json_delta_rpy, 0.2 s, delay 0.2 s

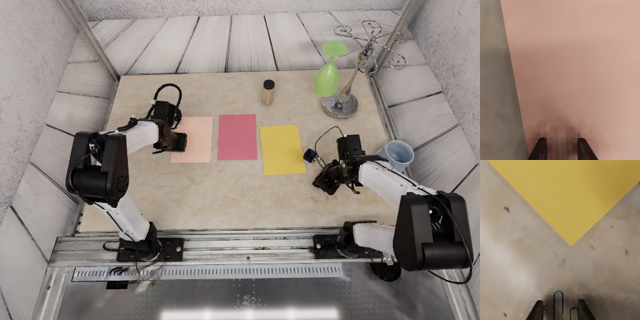R 217 -248 19, 23 29 -93, 75 -67 -2, 29. L 372 252 15, 33 -4 -94, -14 -99 0, 23. Camera -122 9 825, 47 1 -88, -1 -100 -2

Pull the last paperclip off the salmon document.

{"right": {"position": {"x": -0.1, "y": -0.4, "z": -0.3}}, "left": {"rotation": {"roll": 0.1, "pitch": 0.2, "yaw": 0.0}}}
